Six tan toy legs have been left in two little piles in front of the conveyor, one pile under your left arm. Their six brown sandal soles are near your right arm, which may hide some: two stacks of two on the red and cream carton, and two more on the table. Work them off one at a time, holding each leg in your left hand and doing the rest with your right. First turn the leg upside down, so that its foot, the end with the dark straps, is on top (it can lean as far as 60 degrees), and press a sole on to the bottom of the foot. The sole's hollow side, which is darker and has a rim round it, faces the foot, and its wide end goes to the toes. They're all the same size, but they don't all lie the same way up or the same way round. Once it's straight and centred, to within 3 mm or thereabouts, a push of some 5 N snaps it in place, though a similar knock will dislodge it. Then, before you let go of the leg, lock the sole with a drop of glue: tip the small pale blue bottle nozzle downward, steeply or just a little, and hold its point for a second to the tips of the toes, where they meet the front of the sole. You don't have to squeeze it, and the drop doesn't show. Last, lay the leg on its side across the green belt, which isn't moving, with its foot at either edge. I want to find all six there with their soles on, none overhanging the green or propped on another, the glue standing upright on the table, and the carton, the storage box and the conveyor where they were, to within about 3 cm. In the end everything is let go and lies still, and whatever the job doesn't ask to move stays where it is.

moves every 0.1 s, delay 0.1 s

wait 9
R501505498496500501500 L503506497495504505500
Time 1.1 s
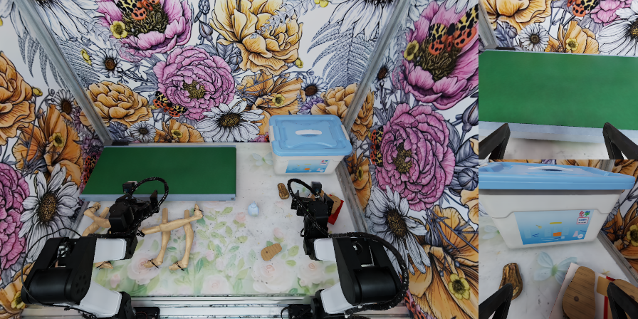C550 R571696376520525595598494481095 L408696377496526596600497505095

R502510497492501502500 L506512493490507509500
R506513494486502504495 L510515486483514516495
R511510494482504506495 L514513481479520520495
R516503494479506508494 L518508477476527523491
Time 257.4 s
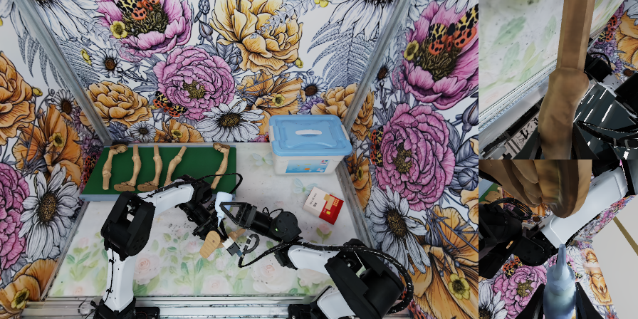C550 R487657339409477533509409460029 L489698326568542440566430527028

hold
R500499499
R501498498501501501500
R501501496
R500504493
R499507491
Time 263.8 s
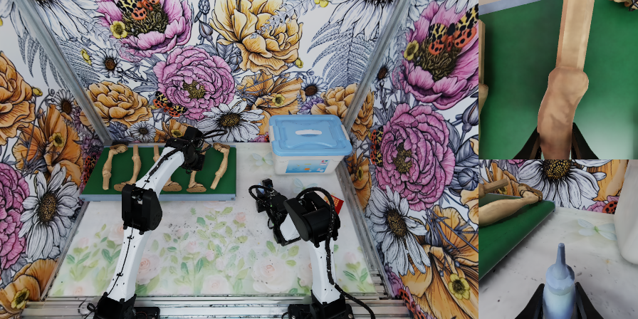C550 R523714393467521592594499534029 L453708417501591541598506483028

L492509511503497503490
L493505509503498503490
L494501507503499502490
L497497503
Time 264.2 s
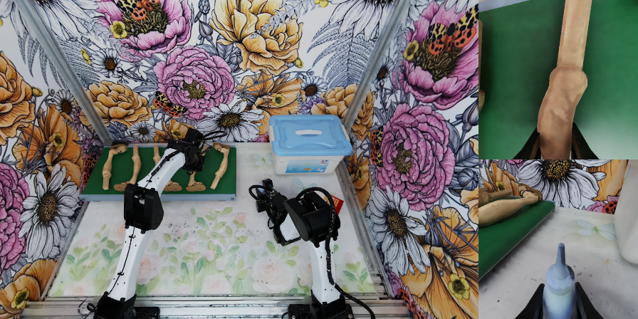C550 R523714393467521592594499534029 L451711419498591542598509485028

L500498499
L505500494
L507500493498502499490
L506500493498502499490
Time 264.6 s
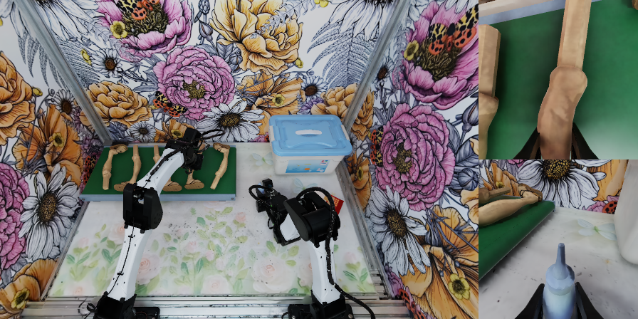C550 R523714393467521592594499534029 L449711421496589545599511487028

L505499493498502499490
L504498493497501499490
L503498493497501499490
L503498493497501499490
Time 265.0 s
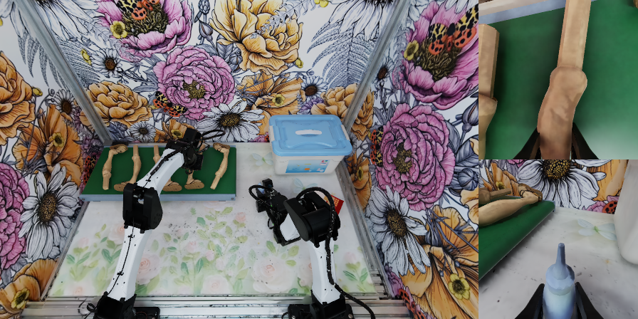C550 R523714393467521592594499534029 L449711421496589545599511487028

L503496495499501499490
L503493498501500499490
L502492497
L502492497502500500490
L502494496
L502497495501500500490
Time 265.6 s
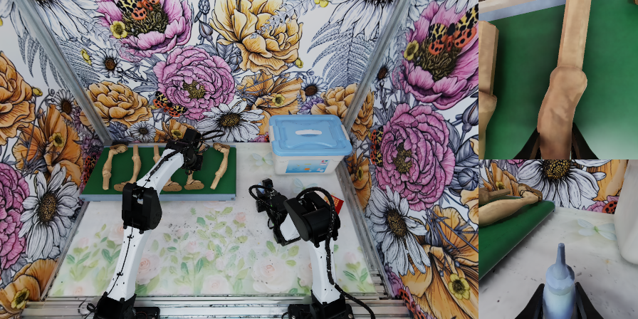C550 R523714393467521592594499534029 L449711420496589545599511487028

L502498497
L502499498
L501499498
L501499498
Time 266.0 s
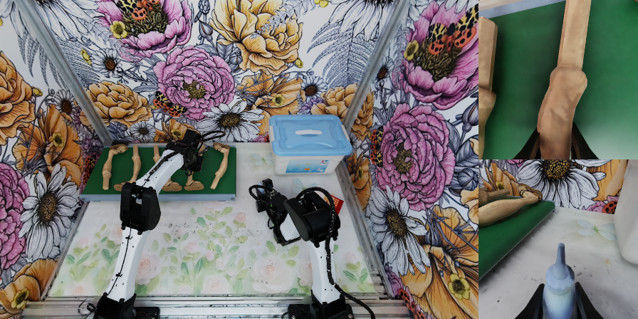C550 R523714393467521592594499534029 L449711419496589546599511487028

L501499498
L501499498
L502499498
L501499499
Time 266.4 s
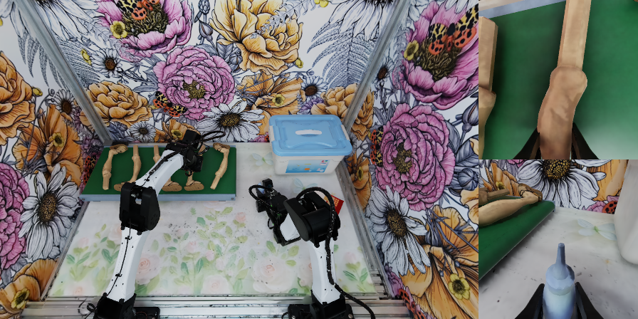C550 R523714393467521592594499534029 L449711419497589546599511487028

L501499499
hold
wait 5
R500500500500500500526 L501499499499500499531
R500500500500500500526 L500499500499500499531
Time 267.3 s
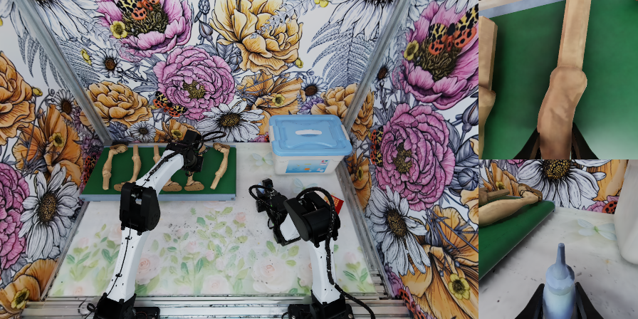C550 R523714393467521592594499534034 L449711419496589546598511487030

R500500500500500500515 L500499500500500499526
L500496505
L499495507
L499495507
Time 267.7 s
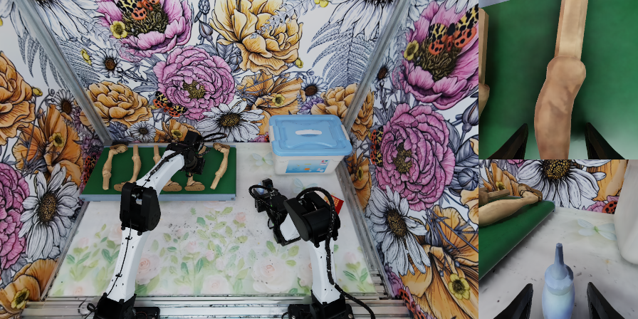C550 R523714393467521592594499534054 L450712417496590543598511486058

R501497497501500500500 L499491504502499499500
R502494494502500501500 L499487500
R506493483501500501500 L499475495
R509492473500500500500 L498463490
R513482465499500500505 L498453486504499499500
R513466464500500500505 L499447484506499498500
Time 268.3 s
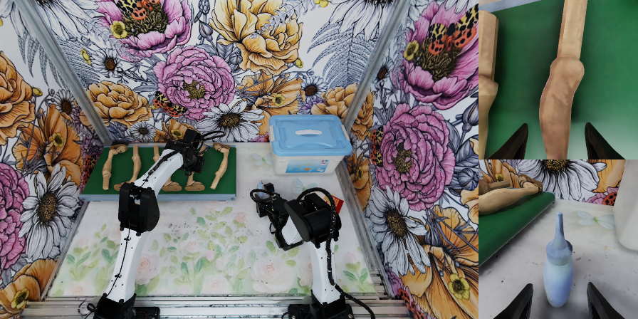C550 R525716388468525591594499534055 L449707416496590544599511486058

R511452467502500501510 L498458468506499498500
R511451470502500501508 L497473454503499499500
R508463477501500500508 L494489435500499501505
R506476481499500500500 L494492429501498501505
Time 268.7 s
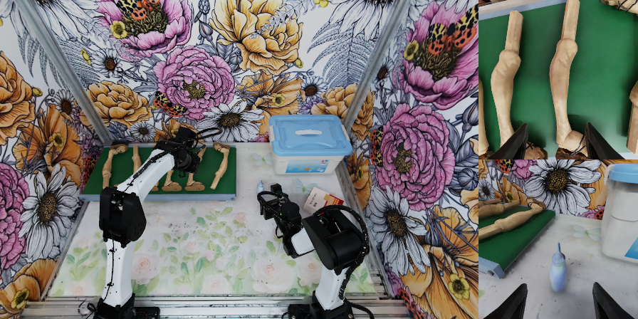C550 R529699379467519593594499534066 L448695403498589546599509487059

R504495487497500499500 L491494423501497502505
R503506490495500498500 L489491422502497501500
R502510492496499498500 L488490424503496501500
R502507493497499499500 L486492423502496502500
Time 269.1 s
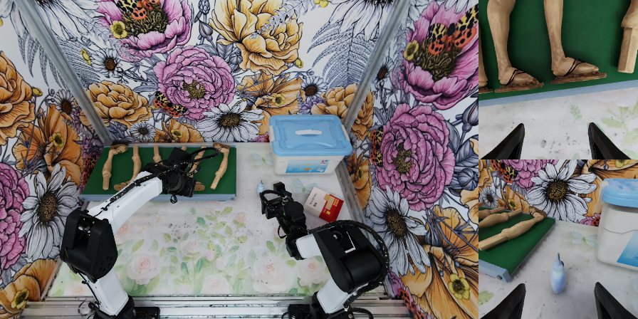C550 R530694377467519593594499533069 L446693375498590543599509486065

R502504494 L488494429502497502505
R501503494 L488498432501498503505
R500501495 L488502449499498503500
R499498497 L489505463498499504500
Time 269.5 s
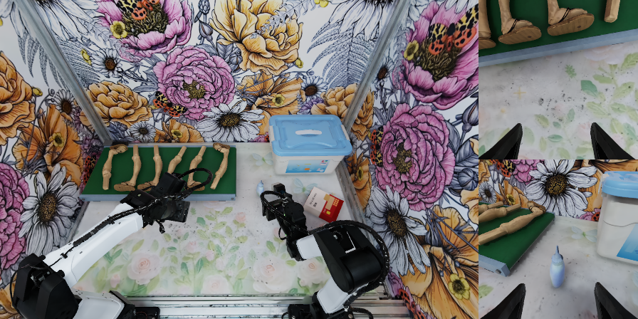C550 R530696376468521592594499533069 L445688351501588547599507485069

R499496499 L490507482498498505500
R499498499 L491509491498498506500
L492508496498498505500
L492507497498498505500
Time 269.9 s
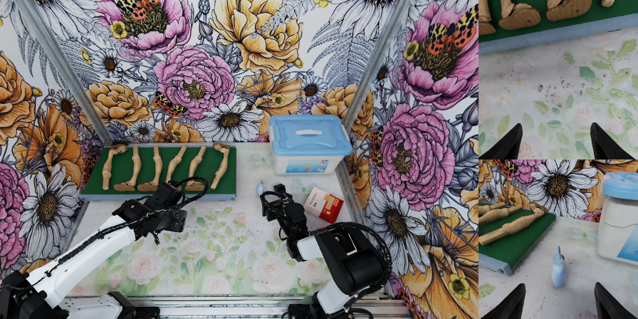C550 R530696375467521592594499534069 L444688345501588547599507486069

L492507497498498505500
L492507498498499505500
L494507498498499504500
L496506499499500503500
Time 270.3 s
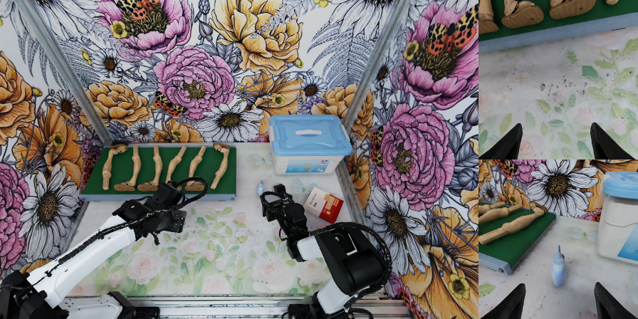C550 R530696375467521592594499534069 L443688344499588547599508487069

L497504500
L499503500
hold
hold
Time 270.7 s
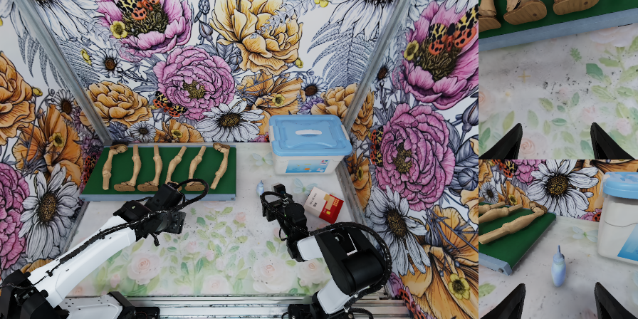C550 R530696375467521592594499534069 L442689344497589546599510487069

hold
hold
hold
hold
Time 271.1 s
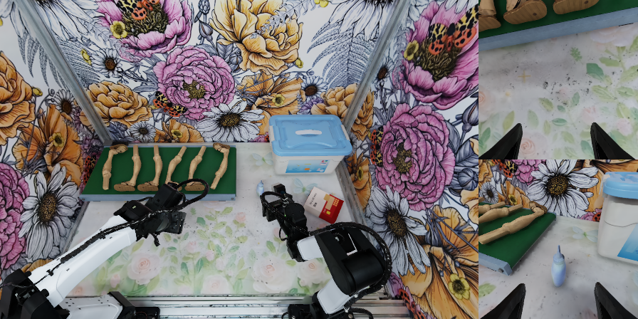C550 R530696375467521592594499534069 L442689344496589546599511487069

hold
hold
hold
hold
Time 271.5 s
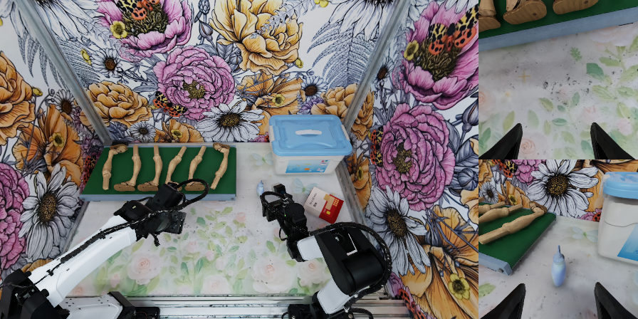C550 R530696375467521592594499534069 L442689344496589546599511487069

hold
hold
hold
hold
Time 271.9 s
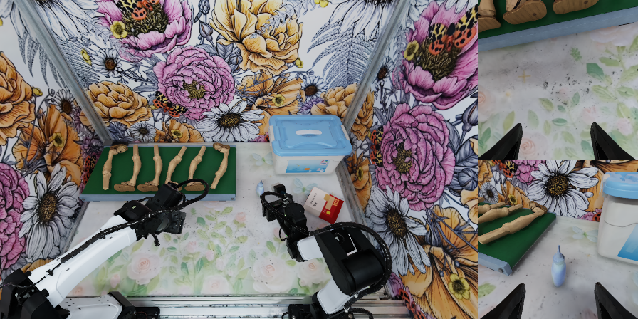C550 R530696375467521592594499534069 L442689344496589546599511487069

done
